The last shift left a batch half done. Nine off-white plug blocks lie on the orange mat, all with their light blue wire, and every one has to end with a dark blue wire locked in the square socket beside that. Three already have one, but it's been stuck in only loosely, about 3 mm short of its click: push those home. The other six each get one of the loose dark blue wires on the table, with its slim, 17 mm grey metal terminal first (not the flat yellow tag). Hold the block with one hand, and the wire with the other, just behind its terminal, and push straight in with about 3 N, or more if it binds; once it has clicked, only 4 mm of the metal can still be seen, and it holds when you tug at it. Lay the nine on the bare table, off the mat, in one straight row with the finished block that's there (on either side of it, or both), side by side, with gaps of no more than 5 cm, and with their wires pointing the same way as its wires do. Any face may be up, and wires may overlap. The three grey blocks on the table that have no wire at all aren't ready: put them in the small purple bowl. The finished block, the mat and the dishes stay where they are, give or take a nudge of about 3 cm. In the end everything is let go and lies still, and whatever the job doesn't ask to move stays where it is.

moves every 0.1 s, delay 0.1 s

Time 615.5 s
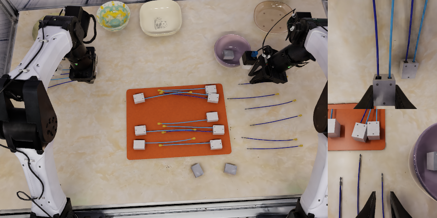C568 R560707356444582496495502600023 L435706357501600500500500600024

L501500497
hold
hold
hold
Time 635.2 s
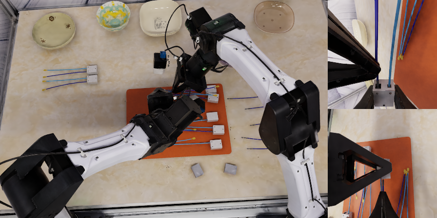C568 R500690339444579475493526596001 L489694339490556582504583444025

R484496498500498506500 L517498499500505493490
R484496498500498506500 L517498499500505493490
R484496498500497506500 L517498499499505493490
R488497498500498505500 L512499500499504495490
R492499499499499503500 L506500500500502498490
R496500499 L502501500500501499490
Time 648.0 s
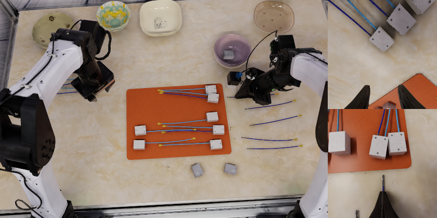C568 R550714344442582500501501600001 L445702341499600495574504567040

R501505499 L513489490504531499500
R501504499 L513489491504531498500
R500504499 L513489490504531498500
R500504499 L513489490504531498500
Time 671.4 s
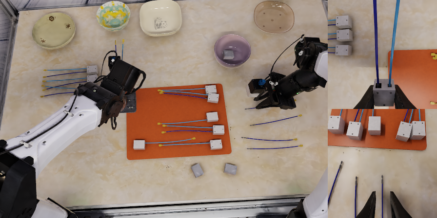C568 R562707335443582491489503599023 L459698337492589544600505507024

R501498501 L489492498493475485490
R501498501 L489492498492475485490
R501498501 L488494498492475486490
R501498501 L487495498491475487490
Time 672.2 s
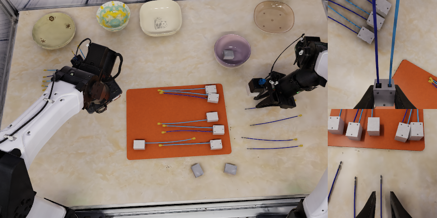C568 R562707335443582492489502599023 L450696337496595532581485557024

L487500496489474490490
L487501495489473491490
L487501494488473491490
L487501493488473492490
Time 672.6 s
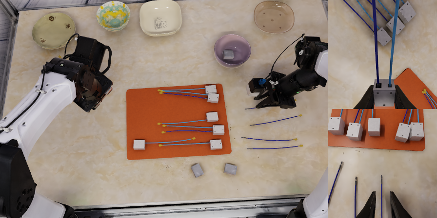C568 R562707335443582491489503599023 L445696337497597524561483577024

L487501493488473493490
L486501493488473494490
L486501492487472494490
L486501492487472494490
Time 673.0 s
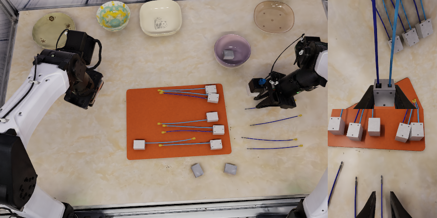C568 R562707335443582491489503599023 L440696337497599516537486592024

L486500491487472495490
L486500490487472496490
L486500490487472496490
L493515489489481497490
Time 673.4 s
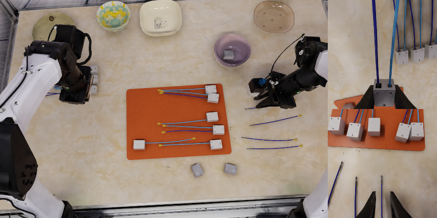C568 R562707335443582491489503599023 L435696338498600508510492599024

L499530489491490498490
L504540488492498498490
L505539491494500498490
L505532498496501498490
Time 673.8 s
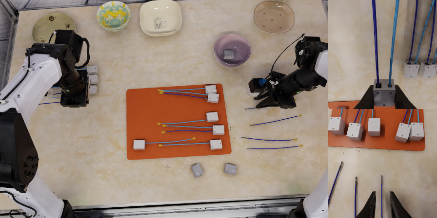C568 R562707335443582491489503599023 L433703336498600501498499600024

L505525503
L504518502
L504517501497501498490
L504514501496501498490
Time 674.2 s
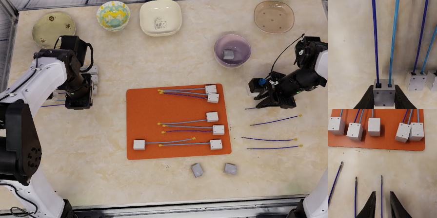C568 R562707335443582491489503599023 L433710338499600502498498600024

L503513501496501498490
L503511502496501498490
L504507505498501498490
L505504506
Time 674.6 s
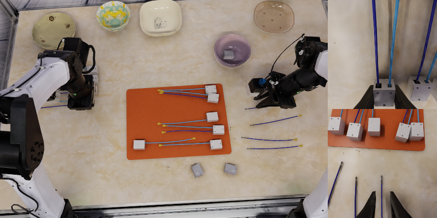C568 R562707335443582491489503599023 L433714339499600500498500600024

L504504506
L504505504497501498490
L504504502497501498490
L503503499497501498490
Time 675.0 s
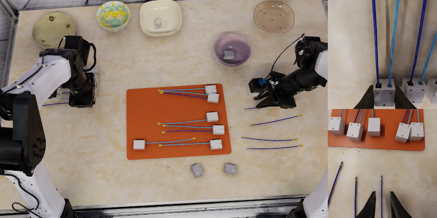C568 R562707335443582491489503599023 L434715341499600501498499600024

L503502498497501498490
L503501498497501498490
L503501497497501498490
L503501497497501498490
L502501497497501499490
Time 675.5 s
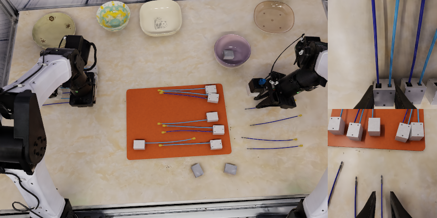C568 R562707335443582491489503599023 L434715342500600502498498600024

L501501496497501499490
L500501495
L500500496
L499500497
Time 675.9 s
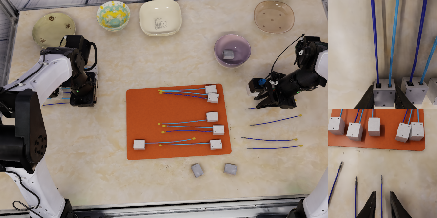C568 R562707335443582491489503599023 L435715341501600500499500600024

hold
hold
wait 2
R500509500 L499501500500499501514
R500517500500501500500 L500501500500500501509
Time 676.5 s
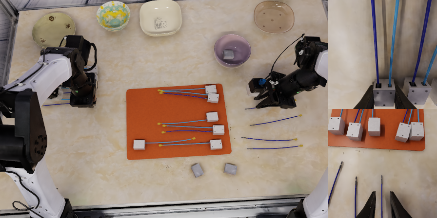C568 R562707335443582491489503599023 L434715341501600499499501600025

R500520500 L500501500500500501507
R500521498
R500520497 L500495500
R499520497 L500489500
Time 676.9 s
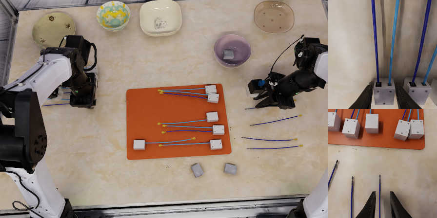C568 R562709336443582494489500599023 L434715341501600499499501600033

R499521495497501500500 L500480500
R499521495497501500500 L500473501
R499522494496501500500 L500464500
R499521495496501501500 L500457499
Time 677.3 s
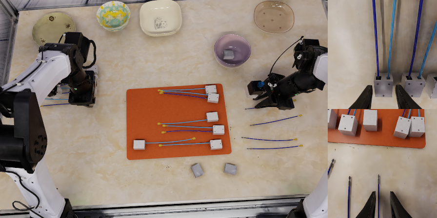C568 R563710336444583495489498599023 L434712341501600497499503600033

R499519495496501501500 L503463495502508500500
R499519494495501501500 L506472490502516500500
R498518493495500501500 L509482486501523500500
R498517493495500501500 L511488485501527500500
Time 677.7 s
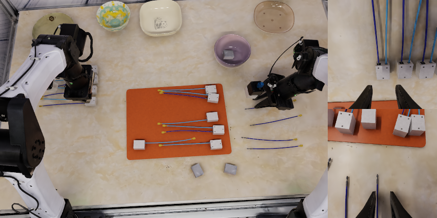C568 R563711337444583496489498599023 L435704341501600498506502600033

R499517493495500501477 L513491484501529500511
R499516493495501501477 L513491484501530500511
R499514494496500501492 L513489486502531500506
R499508496 L513489486502531500500
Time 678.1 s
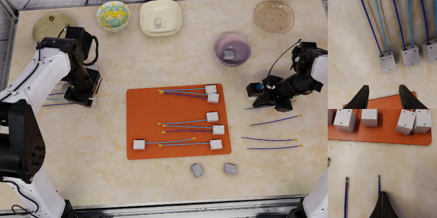C568 R562714336444582494489500599000 L438703337501600497532503595043

R500505498 L512490486502531500500
R500504498 L512491486502530500500
R499504498 L511491486502530500500
R500504498 L512491487502531500500
